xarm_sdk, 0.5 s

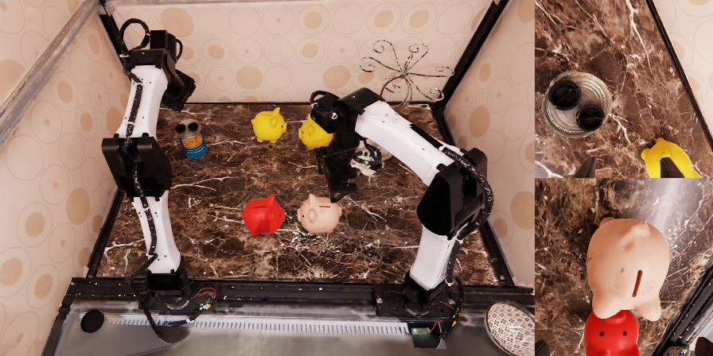R 250 -86 176, -15 14 -98, -97 -20 12, 94. L 510 329 235, 50 4 -86, 76 -50 42, 43. Camera -186 43 841, 56 4 -82, 3 -100 -3
right.set_servo_cartesian([250.1, -85.6, 176.2, 172.7, 9.7, -79.4])
right.set_gripper_position(842)
left.set_servo_cartesian([510.0, 329.3, 234.5, 154.3, -16.5, 64.1])
left.set_gripper_position(382)

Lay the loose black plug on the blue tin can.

finish()
